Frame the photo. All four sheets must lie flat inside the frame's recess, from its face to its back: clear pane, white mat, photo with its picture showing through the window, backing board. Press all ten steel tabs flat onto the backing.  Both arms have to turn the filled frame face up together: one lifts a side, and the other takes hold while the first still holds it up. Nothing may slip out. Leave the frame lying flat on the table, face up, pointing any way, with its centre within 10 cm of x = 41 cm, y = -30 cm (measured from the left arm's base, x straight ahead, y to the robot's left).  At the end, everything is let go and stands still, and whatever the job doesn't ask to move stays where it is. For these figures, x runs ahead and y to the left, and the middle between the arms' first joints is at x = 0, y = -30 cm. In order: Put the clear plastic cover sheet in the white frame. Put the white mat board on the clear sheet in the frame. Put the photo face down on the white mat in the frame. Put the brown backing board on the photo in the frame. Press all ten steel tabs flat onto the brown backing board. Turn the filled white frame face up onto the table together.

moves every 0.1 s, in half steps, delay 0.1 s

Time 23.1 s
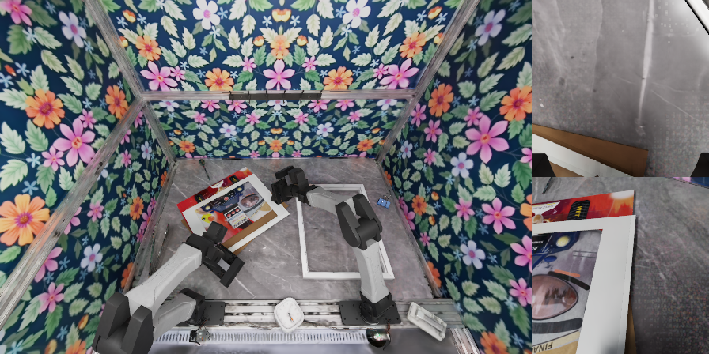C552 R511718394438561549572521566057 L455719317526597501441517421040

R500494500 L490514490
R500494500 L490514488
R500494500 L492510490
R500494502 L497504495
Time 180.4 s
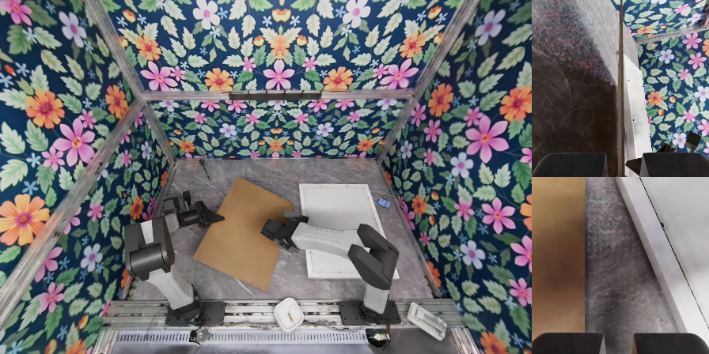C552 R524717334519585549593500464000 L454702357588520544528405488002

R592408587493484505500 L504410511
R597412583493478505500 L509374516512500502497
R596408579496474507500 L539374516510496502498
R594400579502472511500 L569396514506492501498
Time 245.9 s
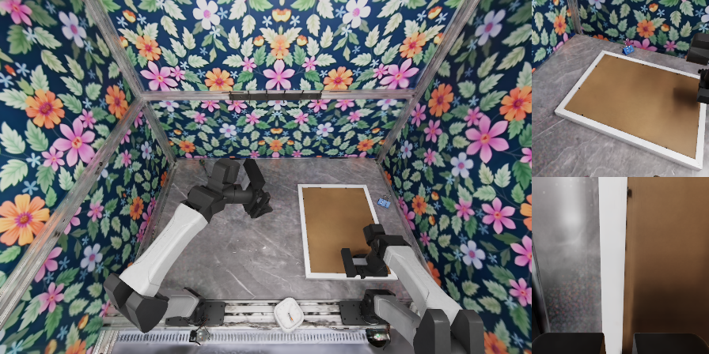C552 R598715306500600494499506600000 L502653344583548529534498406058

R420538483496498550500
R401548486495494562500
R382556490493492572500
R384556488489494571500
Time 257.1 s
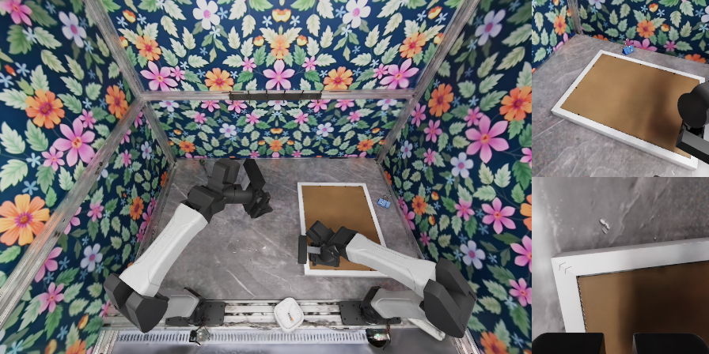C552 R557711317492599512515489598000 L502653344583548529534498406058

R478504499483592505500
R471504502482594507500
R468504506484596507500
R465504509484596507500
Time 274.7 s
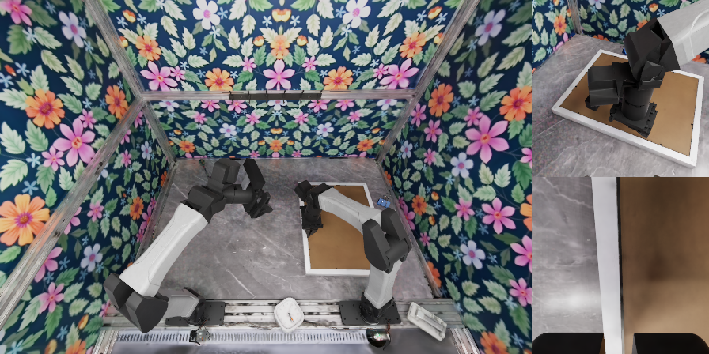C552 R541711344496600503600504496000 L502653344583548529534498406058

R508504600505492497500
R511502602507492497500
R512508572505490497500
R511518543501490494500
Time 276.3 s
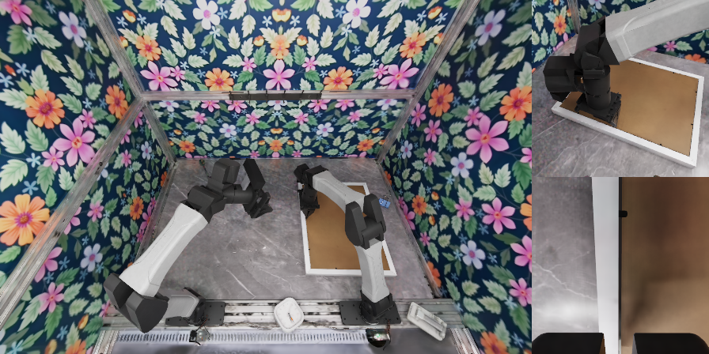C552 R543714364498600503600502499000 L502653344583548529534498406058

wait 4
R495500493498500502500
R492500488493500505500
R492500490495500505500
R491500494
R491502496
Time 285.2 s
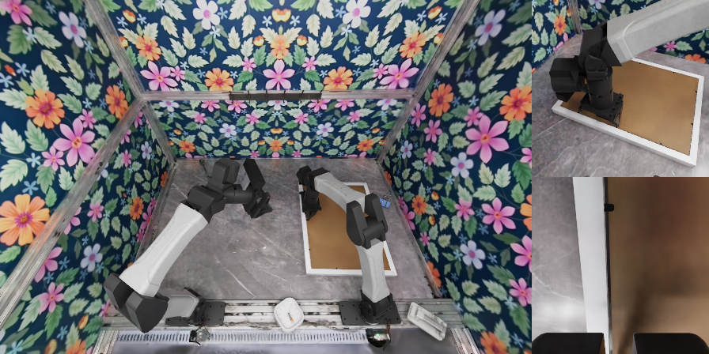C552 R545716363498600502600502498000 L502653344583548529534498406058

R496452501519498496500
R484452487534496483540
R473458472547494469540
R467472450551492462531
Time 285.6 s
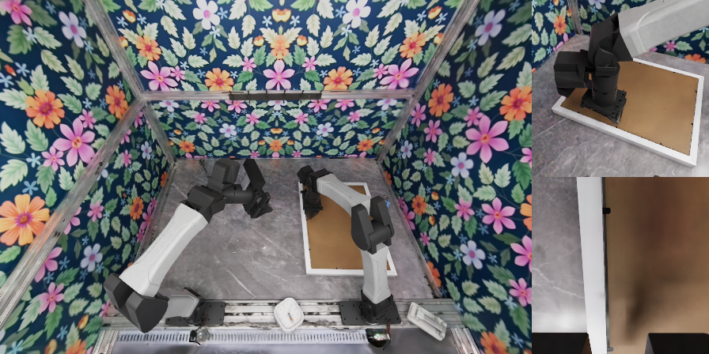C552 R545712362502599513600499499019 L502653344583548529534498406058

R473482445554496458510
R492490451558502459500
R503492458563504460500
R510502473546506467500
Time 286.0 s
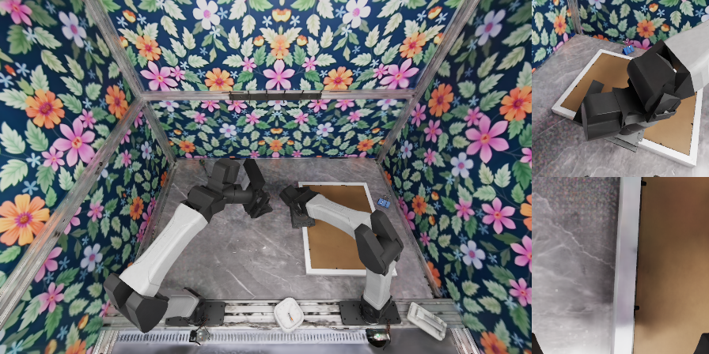C552 R538712350517591539598480504041 L502653344583548529534498406058

R515508489528506473500
R511502506517506485500
R508502510512506492500
R505502505506502493500
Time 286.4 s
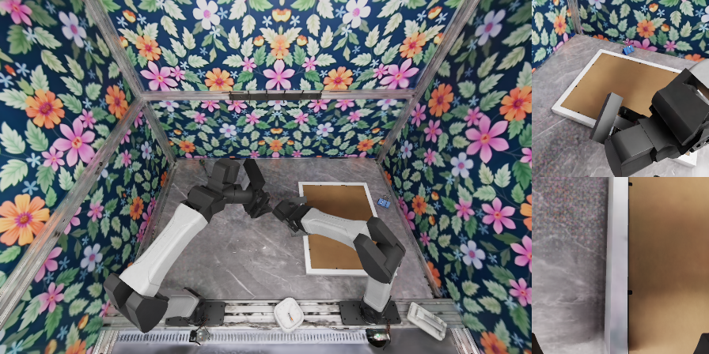C552 R539713347527582551595469500041 L502653344583548529534498406058

R502502502503502495500
hold
hold
hold
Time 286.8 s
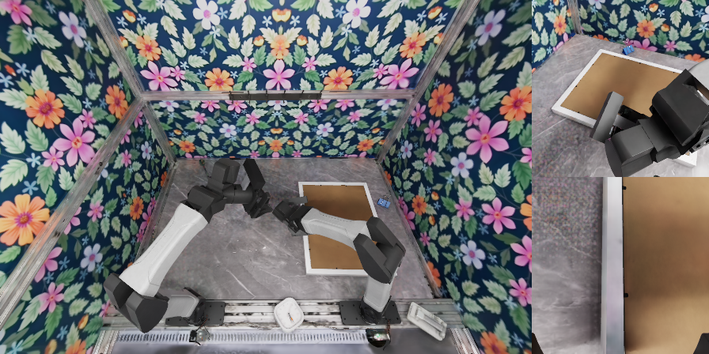C552 R539713347529580552595468498041 L502653344583548529534498406058

R496504499
R496502499
R494500499
R493496503
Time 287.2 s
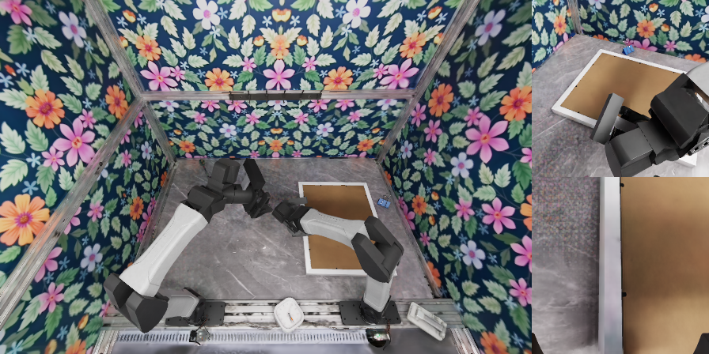C552 R540714347531580552594466498041 L502653344583548529534498406058

R493494505
R495494505
R495494505
R495496503
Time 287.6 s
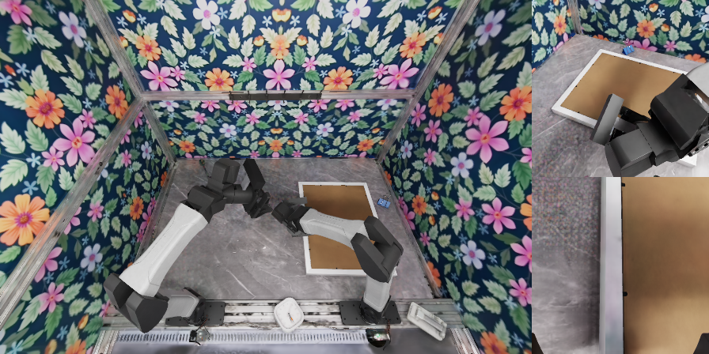C552 R539714347531580552594466498041 L502653344583548529534498406058

R498498502
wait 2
R491498486
R483496474500500502500
R482496470
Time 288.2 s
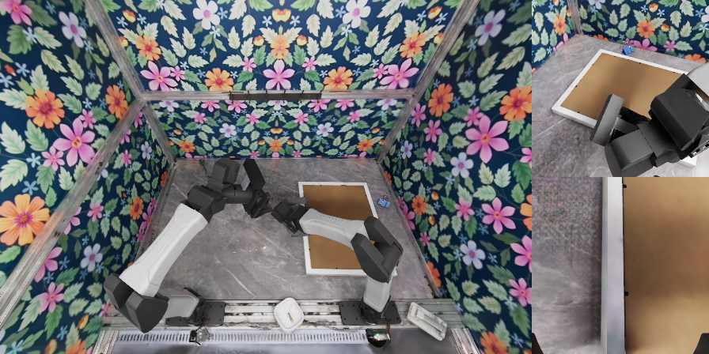C552 R539714346530580552594465498041 L502653344583548529534498406058

R487500483
R497504493500502502500
R505512497
R507516495496502497500
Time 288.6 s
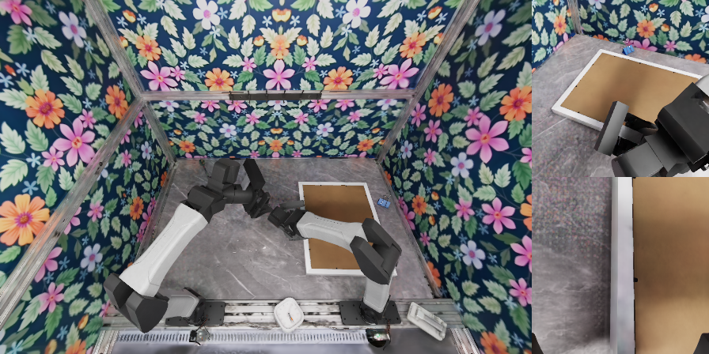C552 R536714343530580552594466499041 L502653344583548529534498406058

R507520495495502497500
R509524494495502495500
R508524493495502495500
R509522494495502495500
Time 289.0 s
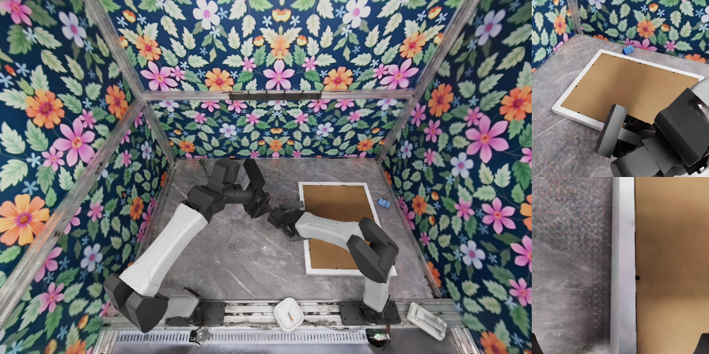C552 R537716343531580550593464500041 L502653344583548529534498406058

R507520495496502497500
R507512497496502497460
R505508497498502500460
R496512497497502504475
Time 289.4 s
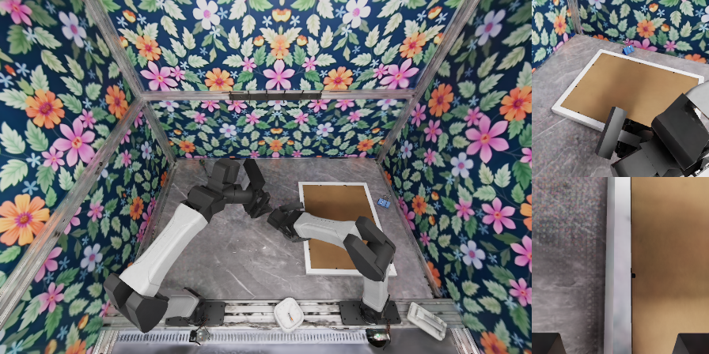C552 R538717343535579550592460500022 L502653344583548529534498406058

R497514495497502504483
R497514495497502504483
R497512495497500504483
R497512495
R497512495
R497512495
R497512495
R497512495
R497512495
R497512495
R497512495
R497512495
R497512495
R497512495
R497512495
R497512495
R496494501498500508490 L503508517495492495500
R497474505501500515490 L505516534488484491500
R499452504503498525490 L503536562477472483505
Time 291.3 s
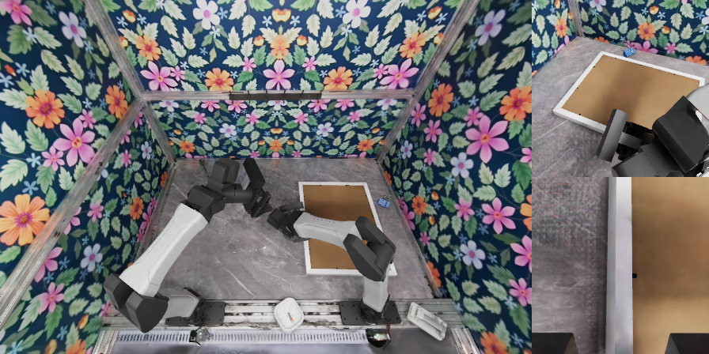C552 R538717343535579550592460500017 L502651346584546530535498406058

R500432502503498535490 L499564582464462476505
R508414500502496541490 L492580588453456472500
R515410497504496540490 L489584582447456469500
R519414496502496539490 L489578573448458463500
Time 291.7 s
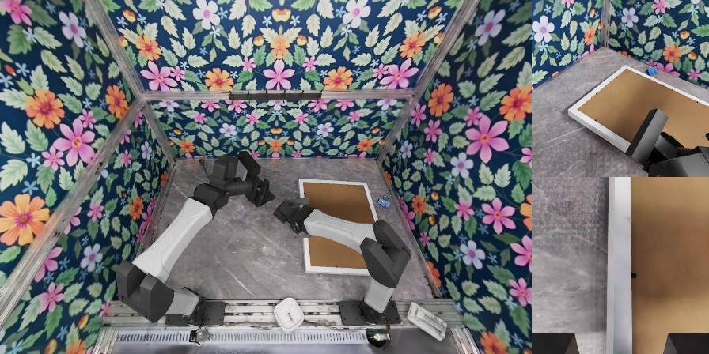C552 R538710344522584550597476498017 L502657360583538542550484415063

R522418492502494537490 L490574567449460461500
R528414492503494535490 L513580544444470456500
R533410490503494533490 L538584524440478453500
R537410489502494531490 L553586501437484450500
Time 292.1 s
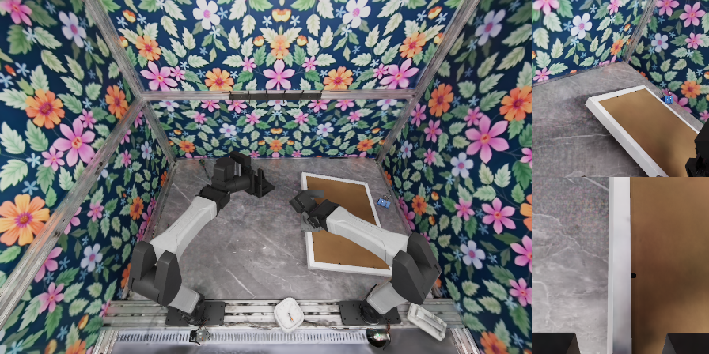C552 R541698344505586551600496497016 L502666373581527552559459430063

R541410488502494531490 L557584489435488450500
R534424493503494525490 L558578475435494450500
R525432497508496520490 L558574465435496450500
R512446500509496514490 L552570456435500450504
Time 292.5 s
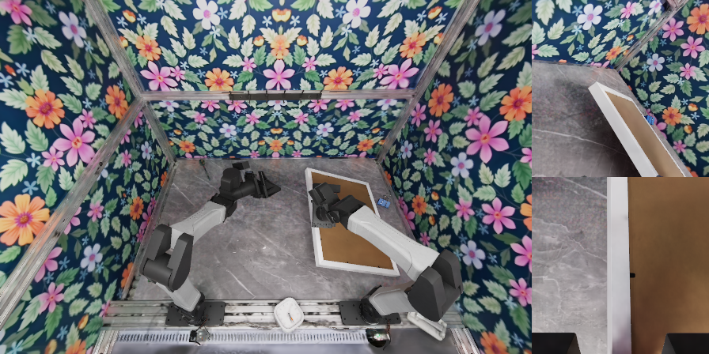C552 R547689343493587548600509497016 L509676375583517553549431446063

R508454502508496510490 L547566451433502449500
R505460503509496506490 L540560443433504451500
R505460503511498506490 L535558438430506453500
R505460503511498506490 L526550432432510453500
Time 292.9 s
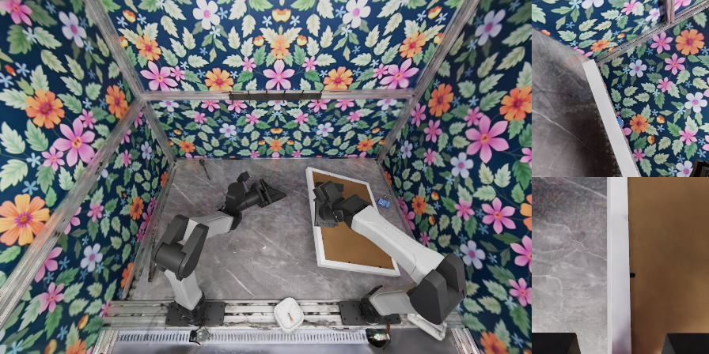C552 R548688342491587548599512498016 L515683370586505551527411464067

R505460503511498506490 L521544429432512453500
R503464505511498504490 L515538440440512463500
R501472506510498502490 L510532451448510475500
R501482504506498501490 L507522469464508486500
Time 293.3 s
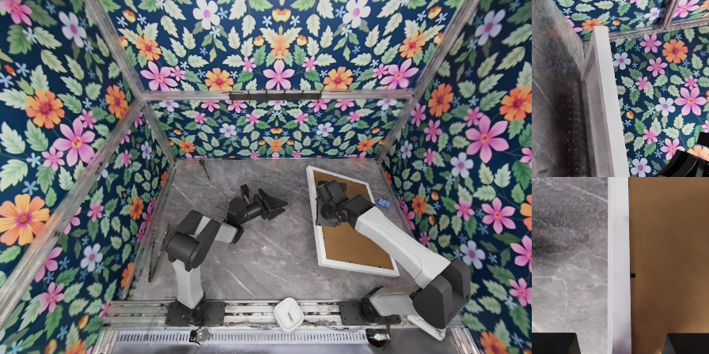C552 R548685342488586550599515498016 L518688362588497548504401487067

R502492502 L506514481477506491500
L507512485487506495500
L507516485490504500500
L507516487492504500500
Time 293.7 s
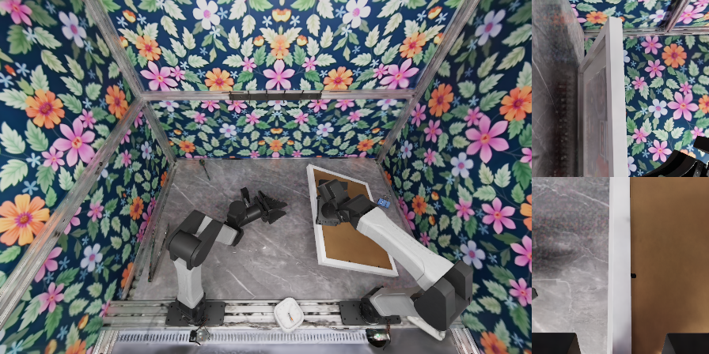C552 R548683342487585551599515499016 L518688360588497547499400496067

L505516487492504500500
L504516489494504501500
L502512492
L501504496
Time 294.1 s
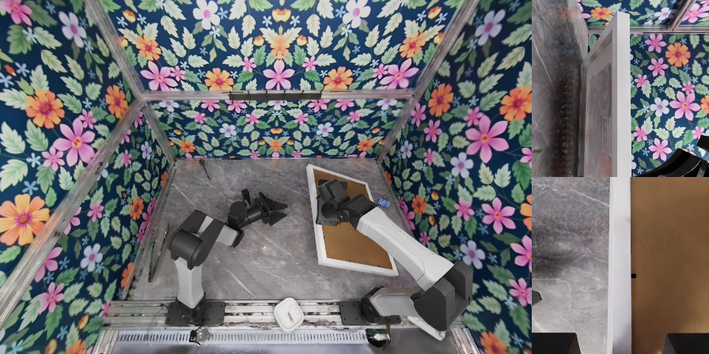C552 R548683342487585551599515500016 L518690359589499546499400499067

hold
hold
hold
L517498506
L534498513
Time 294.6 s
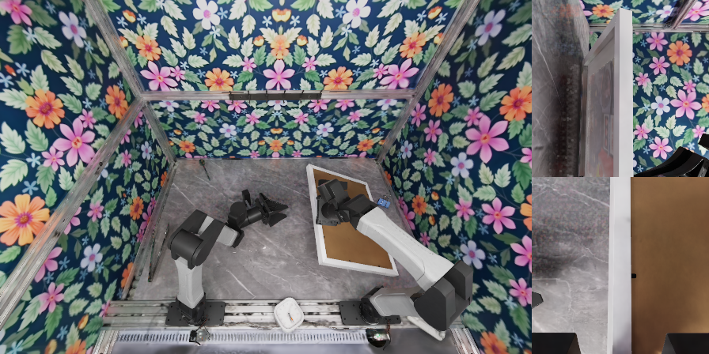C552 R549683342487585551599515500016 L519690358589499545499400500067

L561496521
L581486533
L590480539505494497500
L589480543505492497500
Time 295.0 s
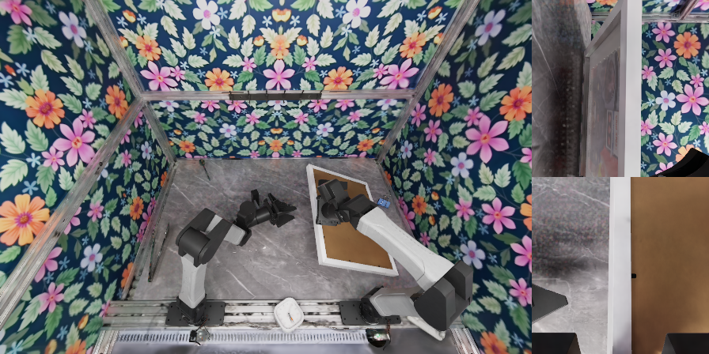C552 R549683342487585551599515500016 L529692358591500541500400501067

L587484545502490498500
L586486547502488498500
L575484542503490496500
L565484540503490496500
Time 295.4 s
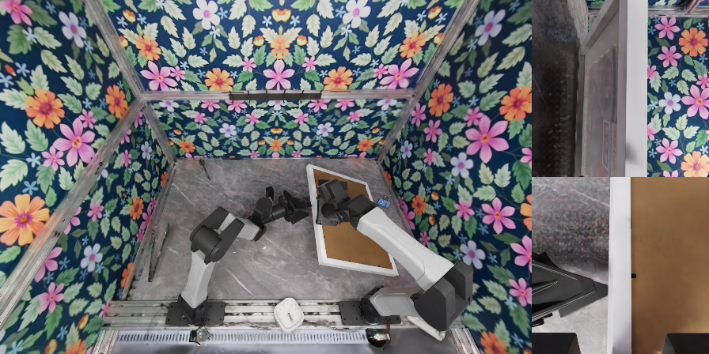C552 R549683342487585551599515500016 L544692361591500541500400501067

L546486536502490498500
L534488532502490498500
L519486526502492498488
L512486523502492498488
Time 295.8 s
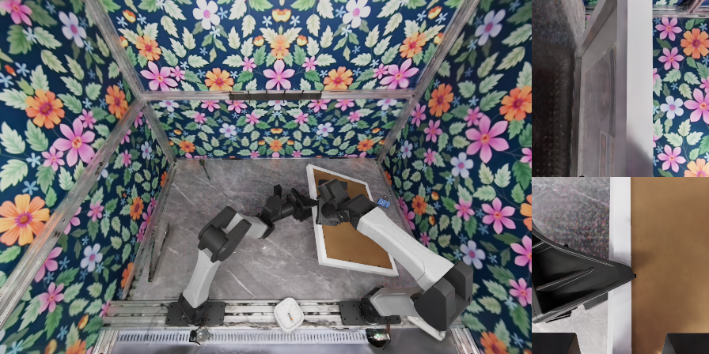C552 R549683342487585551599515500016 L551692364590500543500400501063

L506484520502494498485
L507486518502494498491
L507484518502494498476
L503492515500494500486
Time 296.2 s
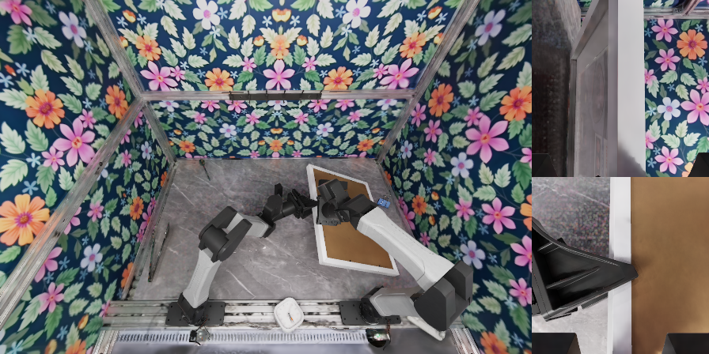C552 R549683343488585551599514500016 L552690365590498543498400500036

L503492515500494500490
L503496515500494502494
L503496515502494502494
L503494515502494502494
L503494515502494502504
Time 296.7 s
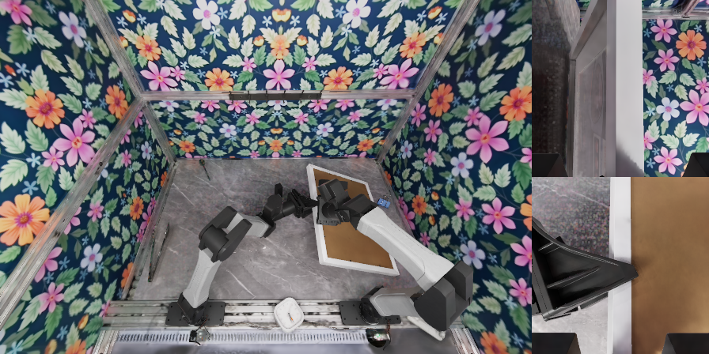C552 R549683343488585551599514500016 L552690365590498543498400500031

L501494513
R496502499 L500494512
R496502499 L498496512
R496502499 L498496510
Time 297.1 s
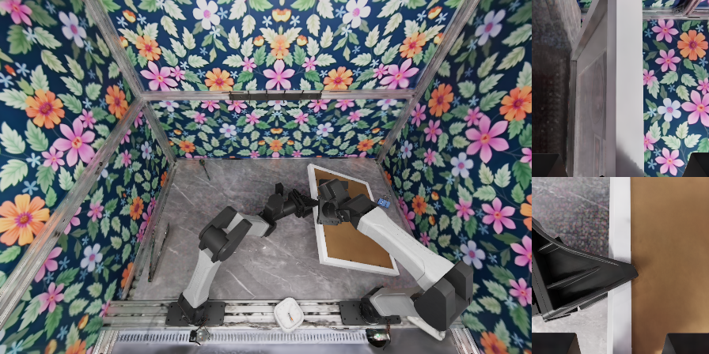C552 R550683343489585552599514499016 L552690365590499543499400500031

R496502497 L498496510
R496502497 L496496509
R496502497 L496496509
R496502497 L496496507
R496502497 L499496506
R496502497 L499496506
R496502497 L499496504
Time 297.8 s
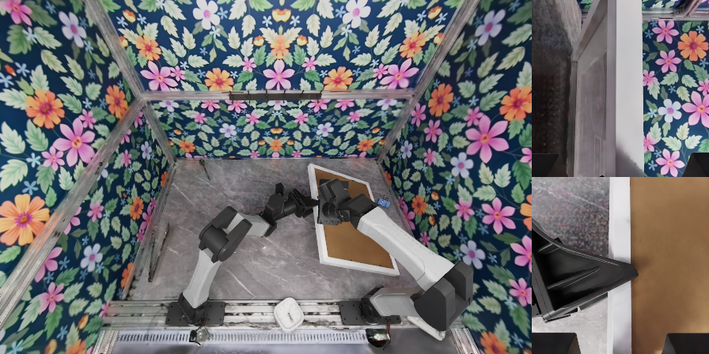C552 R550683343489585552599513499016 L553690365590499544499400500031

R496502497 L500496502
R496502497 L500496502
R496502497 L500496502
R496502497 L500496502
R496502497
R496502497
R496502497
R496502497
R496502497
R496502497
R489488502498500508504 L489476504
R480472506499500516500 L478454508
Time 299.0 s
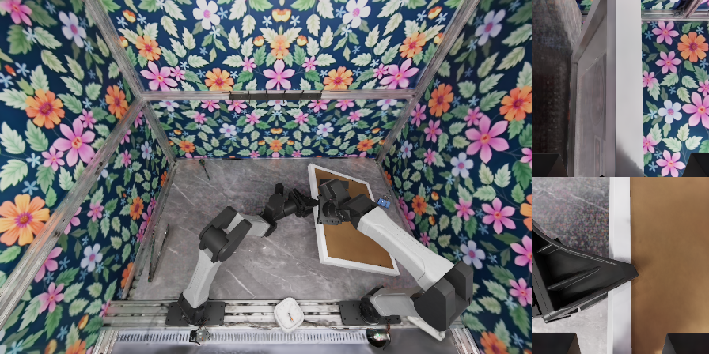C552 R550683343489585552599514499016 L553690365589500545500400499031

R470456508499498522500 L463430509500498498500
R460446508500498529500 L449408508501498494500
R450440506499496533500 L437402507502498490500
R444440505497498536500 L432400504504496489500
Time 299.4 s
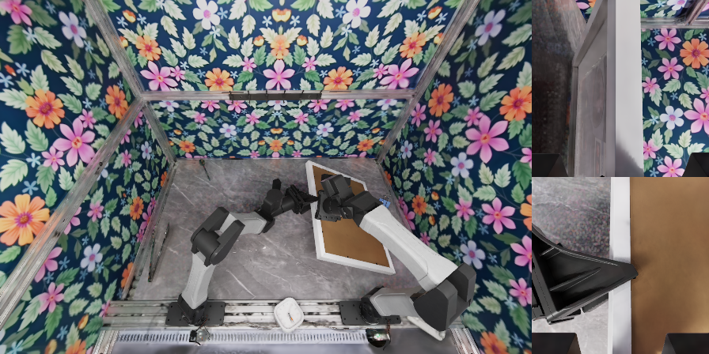C552 R546677345481582554597524498016 L549684367588505547505400501031

R438438503496498538500 L426396503504498489514
R434440503494496540500 L420394504502498488500
R431442506494496540500 L414398501502498490500
R430448510495496536500 L420416490499502494490
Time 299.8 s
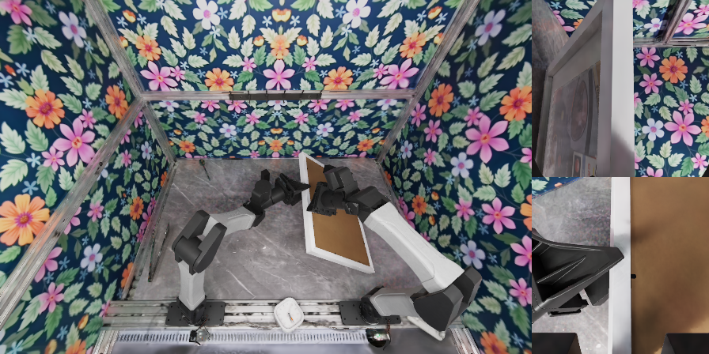C552 R537665346463575555589545499015 L537670372584502554503400500046

R430460512493498531500 L421424486501504494495
R426466513494498527500 L420426483502506492500
R424472513493498525523 L418426481504508493500
R424472513493500525523 L419430479504508493500
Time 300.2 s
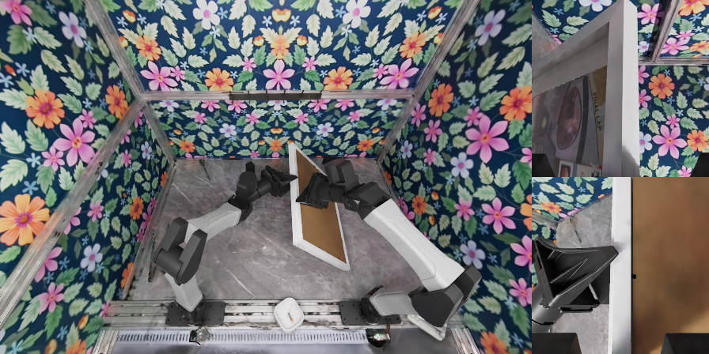C552 R527655348448564556578563500019 L524660375580503560503400501040

R425478515491502523515 L419432477503508486500
R434498525490506518500 L423426470506512483500
R472512517489508506500 L423426466505514477500
R512516500487510495500 L426432464506514473500
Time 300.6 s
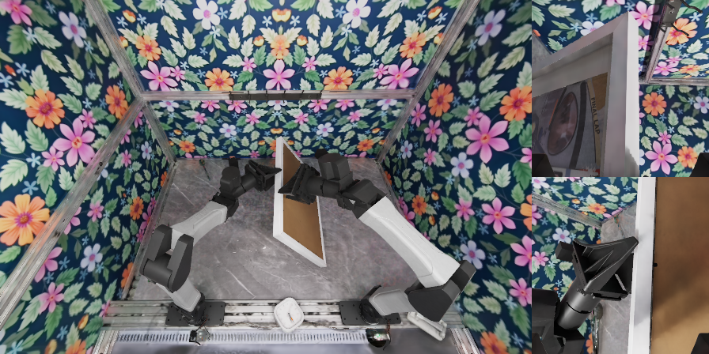C552 R514645347434552554564577505038 L509655380575502566501400502040

R557524522497516483500 L430442463504514472500
R586528547511520476500 L434452462501516474500
R621532568521524468508 L443458462499518475500
R644548575525526458508 L447462460501518478500
